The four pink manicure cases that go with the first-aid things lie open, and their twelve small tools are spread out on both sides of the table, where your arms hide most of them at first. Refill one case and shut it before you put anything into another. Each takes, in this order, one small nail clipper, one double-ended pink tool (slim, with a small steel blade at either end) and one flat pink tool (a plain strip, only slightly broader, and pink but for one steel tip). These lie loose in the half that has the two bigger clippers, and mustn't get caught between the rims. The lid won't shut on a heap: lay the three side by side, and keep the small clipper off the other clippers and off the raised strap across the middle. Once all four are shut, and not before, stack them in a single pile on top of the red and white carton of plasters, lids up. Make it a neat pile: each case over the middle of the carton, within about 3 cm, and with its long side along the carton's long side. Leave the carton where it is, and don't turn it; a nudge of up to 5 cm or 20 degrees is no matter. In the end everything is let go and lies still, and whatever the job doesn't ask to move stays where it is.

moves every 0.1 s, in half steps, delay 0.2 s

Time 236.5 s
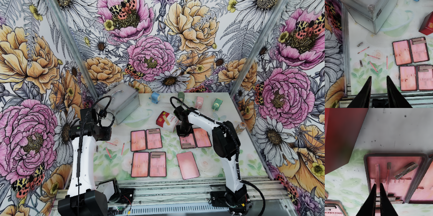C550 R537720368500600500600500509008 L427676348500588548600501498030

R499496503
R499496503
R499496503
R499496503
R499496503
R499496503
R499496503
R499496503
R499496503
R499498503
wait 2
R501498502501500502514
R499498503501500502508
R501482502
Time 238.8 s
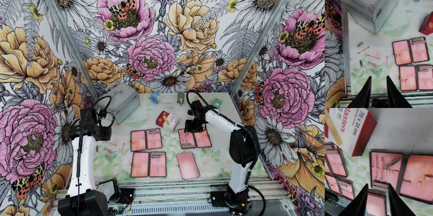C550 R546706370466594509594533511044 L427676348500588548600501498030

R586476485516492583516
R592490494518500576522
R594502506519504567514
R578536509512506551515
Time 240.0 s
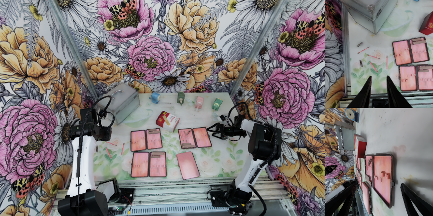C550 R582712372420555525558581505093 L427676348500588548600501498030

R493512490497500509500
R493512492496500508500
R496506493497500505500
hold
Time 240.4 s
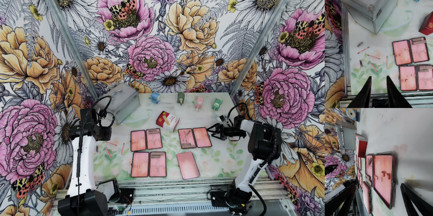C550 R582713371419553525556583506093 L427676348500588548600501498030

hold
hold
hold
R502504499
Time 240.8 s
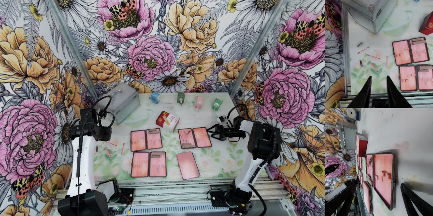C550 R581713371418552524554584505093 L427676348500588548600501498030

R502510499
R491510499
R481510500
R474510498
R472510496496502495500
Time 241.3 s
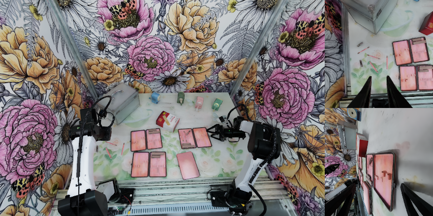C550 R581713371417550525553585506093 L427676348500588548600501498030

R477510495496502493500
R489512497493502492500
R495512497493502492500
R495512497493502490500
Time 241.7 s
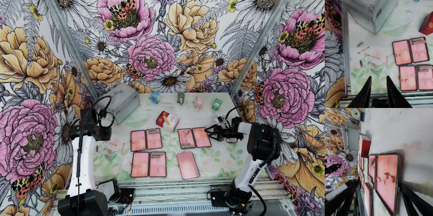C550 R577713371416547526551586508093 L427676348500588548600501498030

R494512495493502490500
R494512494493500490500
R496512493493500490460
R498512494493500492460
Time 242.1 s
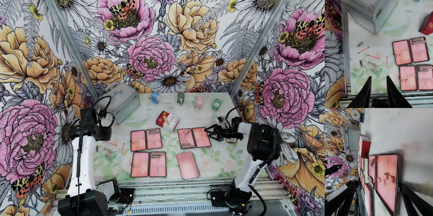C550 R577713371416547527551586507093 L427676348500588548600501498030

R499502496497500497460
R501494502500502500460
R501490502501500502462
R499488503501500504482
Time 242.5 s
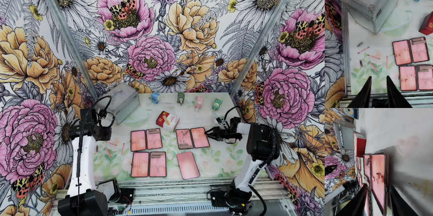C550 R577716370419553525555583504035 L427676348500588548600501498030

R499488503
R499488503
R499488503
R499488503
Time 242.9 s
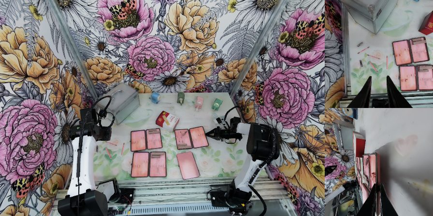C550 R577716370419553525555583504008 L427676348500588548600501498030

R499488504
R499490504
R499490504
R500492506
R502494506
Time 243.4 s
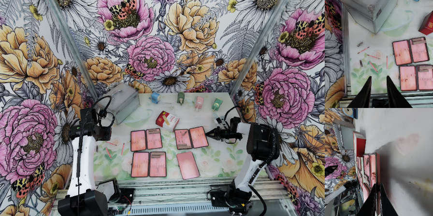C550 R577716370419553524555584503008 L427676348500588548600501498030

R502494506
R502496506
R501498504
hold
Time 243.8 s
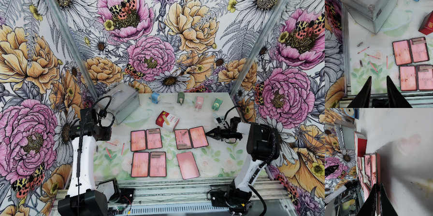C550 R576715370418552524554584503007 L427676348500588548600501498030

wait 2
R513508489488506483500
R523514474470512465500
R532492475473516448495
R536476476475518434495
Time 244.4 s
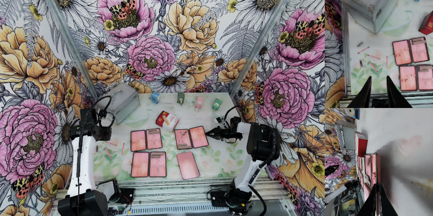C550 R576714370418552525554584504007 L427676348500588548600501498030

R538462480480520424495
R536458482485522421506
R534462483487524418500
R537470484486526416500
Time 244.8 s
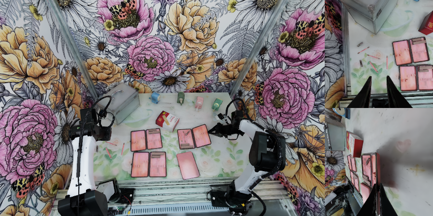C550 R578705368437573527576565500007 L427676348500588548600501498030

R538478486488526416500
R540480487489528413500
R539480490491528413500
R537476492495530411500
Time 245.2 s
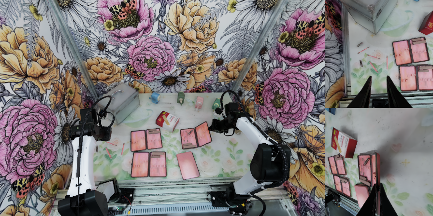C550 R576695367466590529593536499007 L427676348500588548600501498030

R536480495497530411500
R537488497497530411500
R530500501496528409500
R522502503498526406500
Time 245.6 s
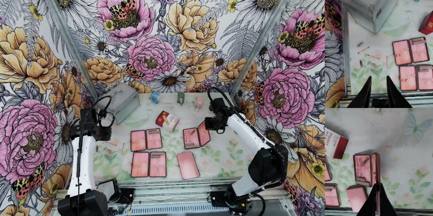C550 R572689366498595530600503497007 L427676348500588548600501498030

R504508507501518410500
R493512511502512413500
R484520516504506425500
R475526521503500438500
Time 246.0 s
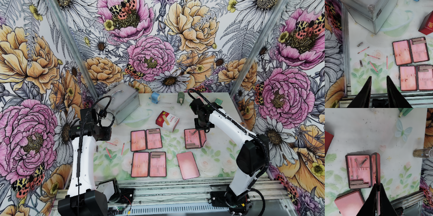C550 R565690367531591527595469495007 L427676348500588548600501498030

R481522521507500456500
R490518522508500466500
R507508517509502474500
R516502516509502476500
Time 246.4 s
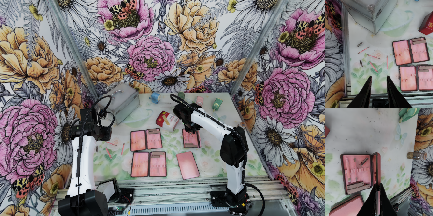C550 R556694368547584527588452499007 L427676348500588548600501498030

R521514512509502476500
R521526512509502476500
R521524512509502476530
R521522512509502476530
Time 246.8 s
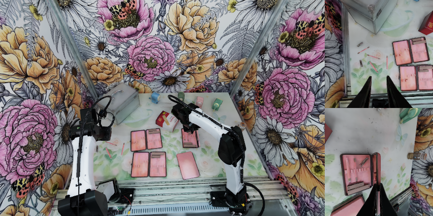C550 R555695369548584527587451499007 L427676348500588548600501498030

R521518512507502477518
R524518509507504477500
R524518509507504475500
R524518509505504475500
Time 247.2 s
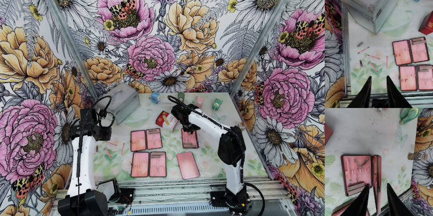C550 R554696369547583528587451499036 L427676348500588548600501498030

R519526521513502481500
R515528535521500487500
R516526524520500485500
R517520514519500481500
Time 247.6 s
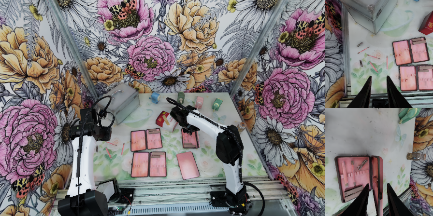C550 R556700370552580529584446497036 L427676348500588548600501498030

R492516501519494479500
R464514493518490477500
R450520480509488476500
R454530468500492473500
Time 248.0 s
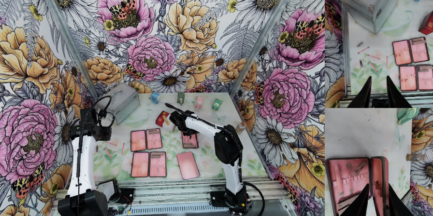C550 R556705370557575534581441496036 L427676348500588548600501498030

R447516485500494479500
R434496504504494486500
R433480521511494496500
R443474526513494500500
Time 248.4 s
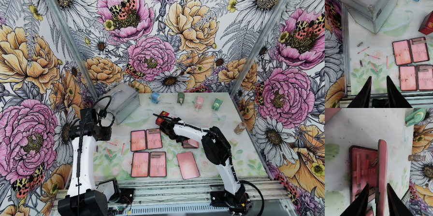C550 R545713365561571536575434502036 L427676348500588548600501498030

R476478518510498497500
R498482513506500492500
R510486505503500491500
R510486505503500491500
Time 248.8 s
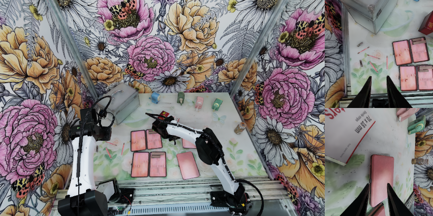C550 R534712368557571541578437502036 L427676348500588548600501498030

R509486508506498492500
R509486508506498492500
R506488506504498492500
R506490505
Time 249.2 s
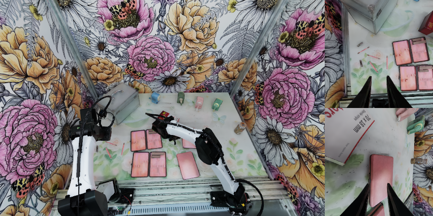C550 R535711368558570541577436501036 L427676348500588548600501498030

R503494503
hold
hold
hold
